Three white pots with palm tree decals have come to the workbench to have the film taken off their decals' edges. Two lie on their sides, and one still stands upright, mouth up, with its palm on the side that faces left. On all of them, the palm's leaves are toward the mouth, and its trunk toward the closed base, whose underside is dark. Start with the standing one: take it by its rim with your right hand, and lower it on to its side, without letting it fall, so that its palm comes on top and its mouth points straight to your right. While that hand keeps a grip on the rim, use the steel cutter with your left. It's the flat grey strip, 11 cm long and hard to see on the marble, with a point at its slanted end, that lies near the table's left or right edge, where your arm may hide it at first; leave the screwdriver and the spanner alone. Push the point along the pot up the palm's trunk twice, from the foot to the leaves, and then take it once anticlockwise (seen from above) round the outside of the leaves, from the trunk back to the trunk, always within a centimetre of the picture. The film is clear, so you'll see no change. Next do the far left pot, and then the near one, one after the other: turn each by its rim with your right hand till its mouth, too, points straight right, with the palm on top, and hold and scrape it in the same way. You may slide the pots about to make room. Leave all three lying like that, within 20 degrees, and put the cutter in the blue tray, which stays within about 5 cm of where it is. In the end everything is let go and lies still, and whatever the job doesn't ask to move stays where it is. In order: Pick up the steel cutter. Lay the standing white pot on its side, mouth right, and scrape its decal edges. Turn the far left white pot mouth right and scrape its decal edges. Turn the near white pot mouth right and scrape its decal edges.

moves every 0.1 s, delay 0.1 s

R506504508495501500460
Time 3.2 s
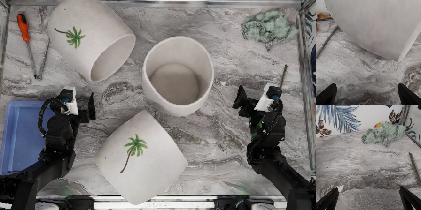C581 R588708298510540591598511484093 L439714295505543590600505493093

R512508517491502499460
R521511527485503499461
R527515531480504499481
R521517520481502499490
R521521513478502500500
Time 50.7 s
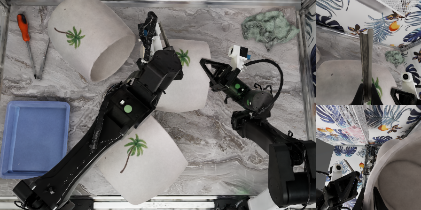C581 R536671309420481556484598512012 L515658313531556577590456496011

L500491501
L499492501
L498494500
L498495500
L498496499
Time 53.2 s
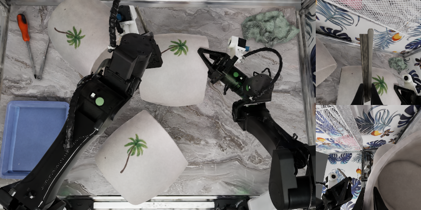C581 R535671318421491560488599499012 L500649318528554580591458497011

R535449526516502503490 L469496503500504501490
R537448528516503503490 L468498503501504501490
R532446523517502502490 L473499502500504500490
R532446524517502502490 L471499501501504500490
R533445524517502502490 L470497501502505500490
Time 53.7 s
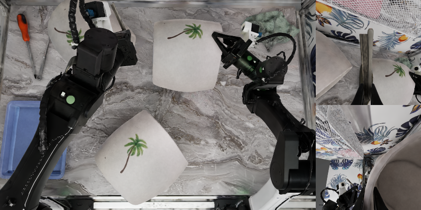C581 R547672332423491563487599498012 L485648319527554579592460496011

R529445521517501501490 L474498499502505500490
R532444523517501501490 L472496499502504500490
R534443524517502501490 L472496498503505500490
R531443521517501501490 L474498497502505500490
R531443519517502501490 L470498495503505501490
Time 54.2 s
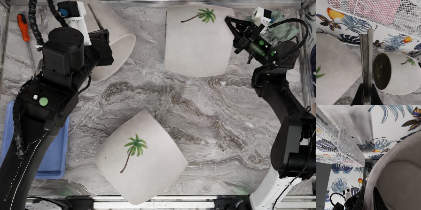C581 R556672343424490564487599500012 L472648319527554580592462495011

R530443518516502501490 L468498494503505501490
R523442511516501501490 L475499494503505501490
R519444506516500500490 L474498493503505501490
R517445502516500500490 L472499491504506501490
R513445500516499500490 L477500492503505500490
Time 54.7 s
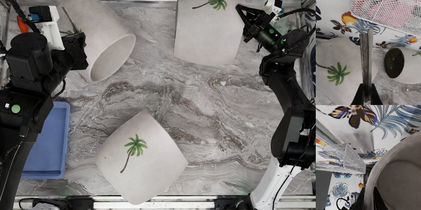C581 R564672352425490566487599501012 L457648316526553581594465493011

R512452497516500500490 L474500490504505500490
R511459495516500500490 L474499488505506501490
R510460494516500500490 L479501489504505501490
R513468494516501500490 L477499488504505501490
R514474495516501500490 L481499488505506501490
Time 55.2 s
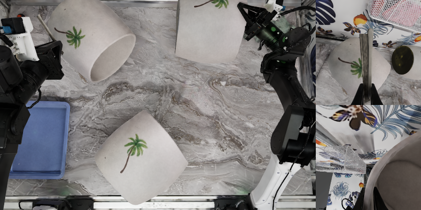C581 R565672353425488565486599501012 L444649312524551583594468492011

R515479495515501499490 L480502487504506501490
R514479496514501499490 L488501491504505500490
R515482496513502498490 L493499493504505500490
R516485497512502498490 L495500493503505500490
R517488497511502498490 L493501493503504500490
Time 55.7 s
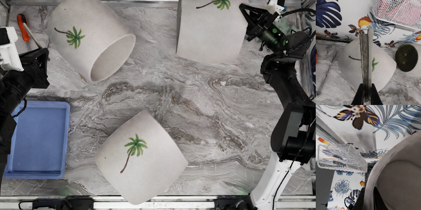C581 R566672352424485564485599505012 L436649307524548584595471489011

R518489498510502498490 L493501493503504500490
R518491498510503498490 L495501494502504499490
R518493499509503497490 L496500496502504499490
R518494499508503497490 L497500496502504499490
R518496499508503497490 L497502495502504499490
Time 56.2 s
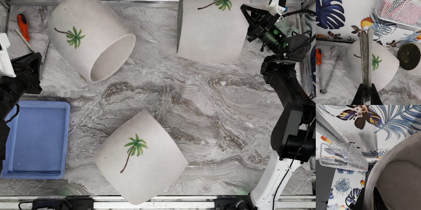C581 R567672352424482563484598508012 L432649304524547585595473488011

R518497499507503497490 L498502496502504499490
R518496499507503497490 L499501498502503499490
R517496500506503498490 L502499500501503499490
R516496500506503498490 L503499500501503498490
R516496500506503498490 L503500500501503498490
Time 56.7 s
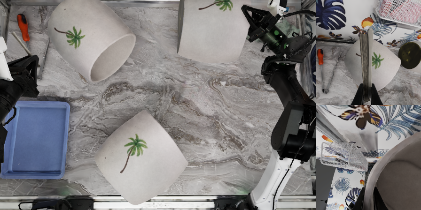C581 R568672351424482563484598510012 L431650303524546585596474487011

R516496500506503498490 L503500500501503498490
R514496501505502498490 L502500500
R511495501504502498490
R507495500503501498490
R503494499
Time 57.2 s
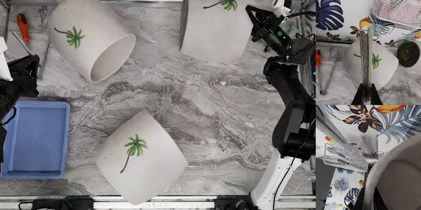C581 R572673352425480564486598513012 L431650303527545585595472484011

R501494499
R500494499
R500494499
R500494499
R500495499
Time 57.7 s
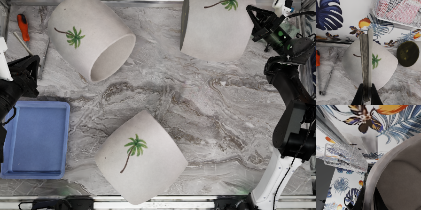C581 R572673352425481564486598514012 L431650303528545585595472484011

R500495499
R500496499
R500496499
R500496499
R500496499
R500496499
R500496499
R500496499
R500496499
R500496499
R500496499
R499497499
R499497499500500501539
R499497499500500501539
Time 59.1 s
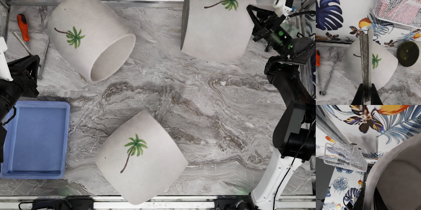C581 R572672352425481564488598516017 L431650303528545585595472484011

R503499496498500502540
R497503494494497504522
R498506490495497501520
R502508487497499499510
R506509486502501494500
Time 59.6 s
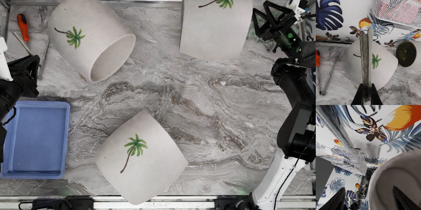C581 R582671351430478568494597525074 L431650303528545585595472484011

R509507485506502491500
R500498487510502488514
R490491488511501487514
R482484490512500486507
R479481490513500486500
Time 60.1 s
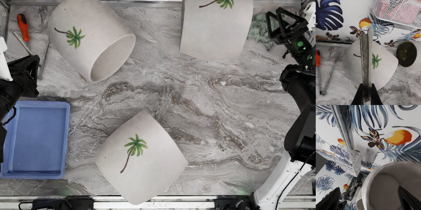C581 R590669348435477572515589542088 L431650303527545585595472484011

R479483491513501486500
R478488492512501487500
R476492494511501487500
R474493494511501487500
R470493494510501487500
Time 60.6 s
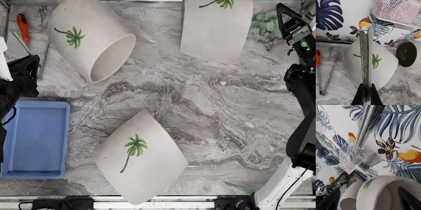C581 R590660345436473572539569561088 L431650303527545585595472484011

R467492494511501487500
R464492494511500487500
R463494495511500487500
R462498495509500488500
R463501496507500489500
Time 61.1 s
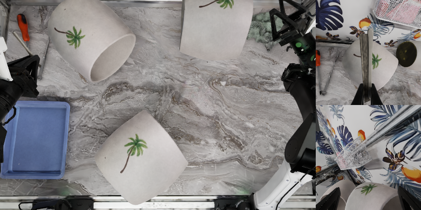C581 R583653343435470570558540571088 L431650303527545585595472484011

R466503496504499492500
R469505497501498495500
R472508498498497497500
R472510499496496498500
R472509498496496499500
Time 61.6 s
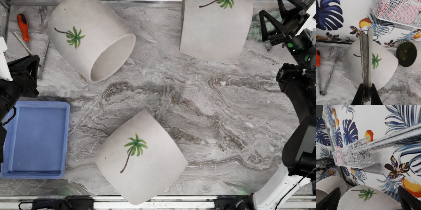C581 R578650342434468569566521572088 L431650303527545585595472484011

R471509498495495499500
R471509498495495500500
R474510498493495501500
R477511499491494503500
R480512499489494504500
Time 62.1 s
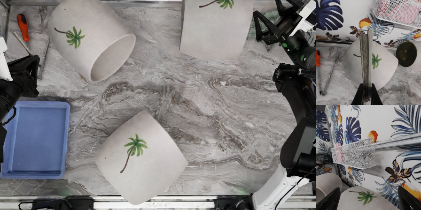C581 R575649342434468568569510572088 L431650303527545585595472484011

R481512499488493505500
R480512499488493505500
R480512499487493505500
R483511499489493505500
R489508500491495504500
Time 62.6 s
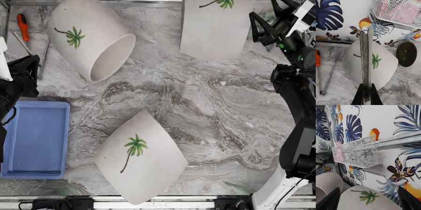C581 R571650342433470567567514573088 L431650303527545585595472484011

R496506500494496503500
R499504500496498502500
R499502499
hold
hold
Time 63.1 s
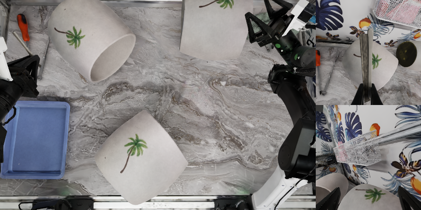C581 R570652342432472568564521574088 L431650303527545585595472484011

hold
hold
R490497498507502494500
R479495496513503489500
R468494495518505485500
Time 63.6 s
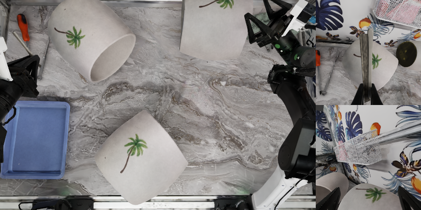C581 R568653342431472567565517574088 L431650303527545585595472484011

R461492495521506482500
R460493495523508482500
R462495497523509481500
R463499498523510482500
R463501498522510482500
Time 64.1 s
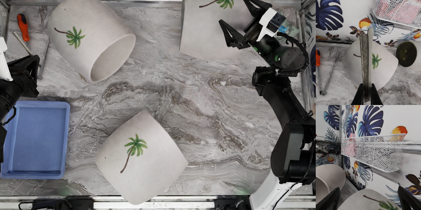C581 R550651338426472560566484573088 L431650303527545585595472484011

R475502500517509487500
R474502500516509487500
R472503499517509486500
R476502500515509488500
R470503497516508488500
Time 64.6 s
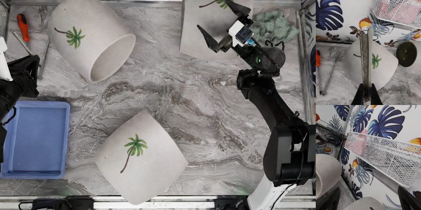C581 R538652336424472559565461566088 L431650303527545585595472484011

R468505497516508487500
R473505498514508488500
R470506497515508487500
R468507495516508487500
R472506496515508488500
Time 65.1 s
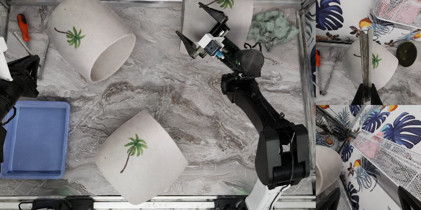C581 R522655332421474556558439554088 L431650303527545585595472484011

R469508495515507487500
R468509495516508487500
R472510496515508488500
R469512495515508487500
R468515495515508486500
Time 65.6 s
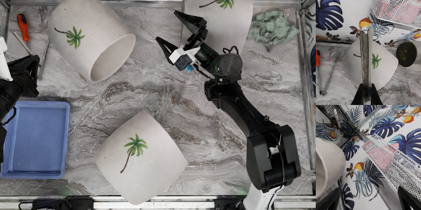C581 R508657328419476553550423540088 L431650303527545585595472484011

R473516497513508487500
R470519495514508486500
R469522495515508485500
R474522497513508487500
R471525496514508486500
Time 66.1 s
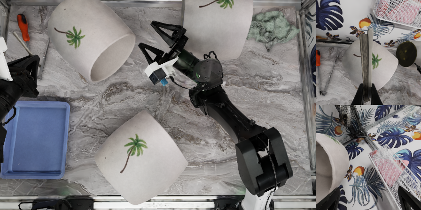C581 R496659323418477552539411524088 L431650303527545585595472484011

R469530497514508485500
R475530500511508486500
R474534500511507486500
R476534501511508486500
R477532502511508487500
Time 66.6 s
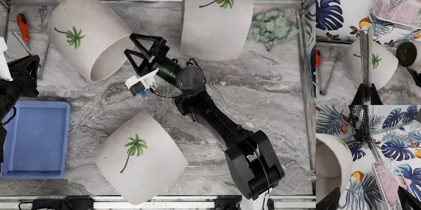C581 R485662317417480552527404506088 L431650303527545585595472484011

R482528503508506489500
R485525504507506490500
R488522506507506491500
R488521506506505492500
R487521504505504493500
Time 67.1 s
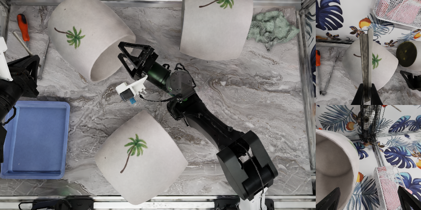C581 R478667315417484553515401494088 L431650303527545585595472484011

R487520505505504494500
R488518505505504494500
R489517505505504495500
R489517505505504495500
R491515506504504496500
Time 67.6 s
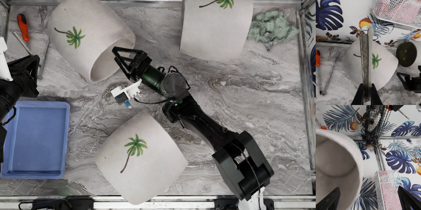C581 R475669313417485553510401488088 L431650303527545585595472484011

R494514507502503497500
R496513508501503498500
R496512508501502498500
R496512508
R496512508
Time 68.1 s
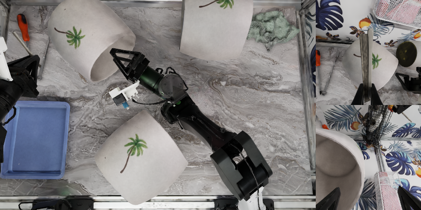C581 R474670313417486554508401486088 L431650303527545585595472484011

R497512506
R499508504
R499502501
R500497500
R500497500
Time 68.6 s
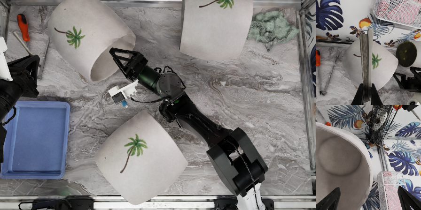C581 R473673315418487555506401486088 L431650303527545585595472484011

hold
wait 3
R495497501
R491496502
R484496507
R481502511
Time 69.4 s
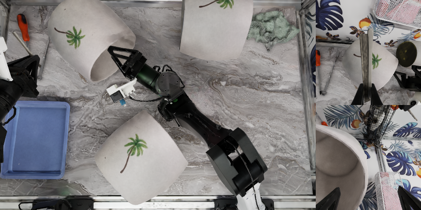C581 R471669316418484554508402484088 L431650303527545585595472484011

R485508511497500498500
R488511511497500498500
R490511510497500498500
R490508510497500498500
R491507508497500498500
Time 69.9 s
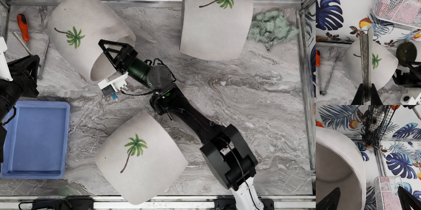C581 R466669320417484554509402484088 L431650303527545585595472484011

R492507506497500498500
R492508506
R492509506498500498500
R492509506498500498500
R494509504498500498460
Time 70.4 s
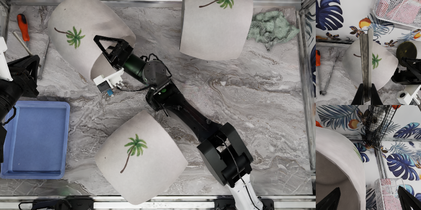C581 R463669322417484554508402484088 L431650303527545585595472484011

R497509503498500498460
R498508501498500499460
R499507501498500499473
R499507501498500499483
R499506501
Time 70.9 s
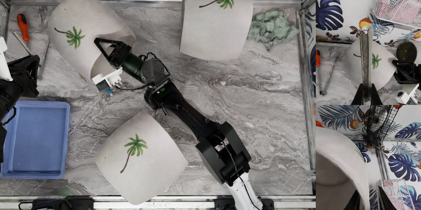C581 R462670323417485554508401485025 L431650303527545585595472484011

R499503500
R499503500
R499503500
R500502500499500500477
R500502500499500500477
R500497500500500501490
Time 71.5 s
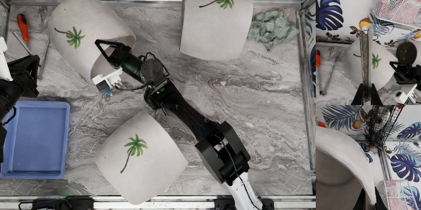C581 R462672323417487554506401486010 L431650303527545585595472484011

R501498500500500501490
R500498500500500501490
R501498500
R500498500
R500497500
R500498500
R500498500
R500498500
R500498500
R500498500
R500498500
R500498500
R500498499
R500498499
hold
R496487504
R492476508
R493464508500498501490
R496454505501496502490
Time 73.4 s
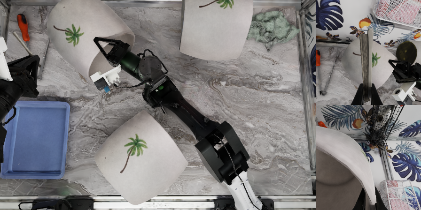C581 R460671326417491555505401491010 L431650303527545585595472484011

R504450496501492505490
R512445489501489509490
R516447480500483512490
R518448473498479514490
R517449468497476515490
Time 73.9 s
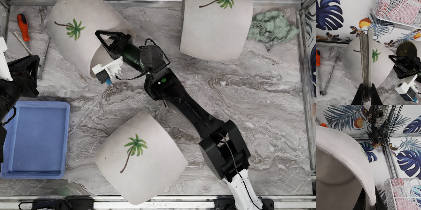C581 R463670329415494553507400499010 L431650303527545585595472484011

R513449462496473515491
R507450460494471515490
R503450457493469514491
R497451455493467514491 L500501500
R494452455494466514491
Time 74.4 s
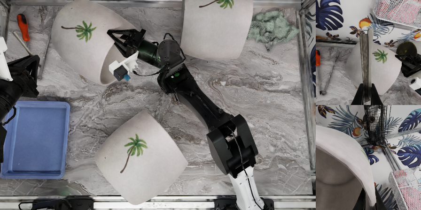C581 R470670329409491540517403517010 L431650303527545585595472484011

R491452458495466514491 L500503501
R490452463496467514491 L500504502
R491452468497471513491 L499505503
R493451471498475512490 L499506504
R496451475500480511490 L499506505502499500490
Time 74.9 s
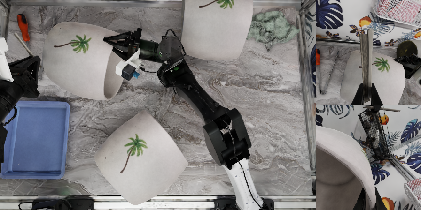C581 R467672323402487515518411541010 L431651303527546585595472484011

R498451478502484510490 L499506506
R500457480505489509490 L499505506503499501490
R502463483507493508490 L498502507504499501490
R505471486507495508490 L499501507504499501490
R508478489507496507490 L499500506504499500490
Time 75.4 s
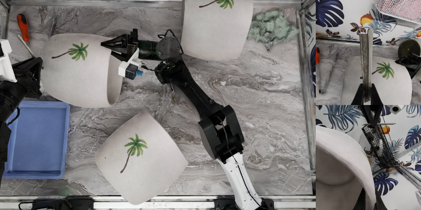C581 R465673320401484502515414548010 L431655304527546585595472485011

R509482492506497507490 L499499506504499500490
R509486493505498505490 L500498505503500500490
R509489495505499504490 L500497504
R509491496504499503490 L500497504
R509493498503500503490 L500497504
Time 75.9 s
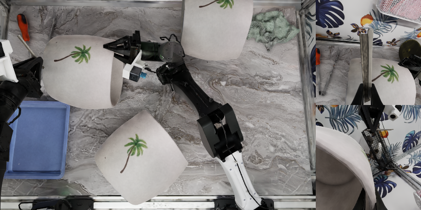C581 R467674319402480498517413546010 L431655304527545585595473485011

R510495500503500502491 L500498504
R510497501 L500499503
R510500501 L500500502
R509500501
R508500502
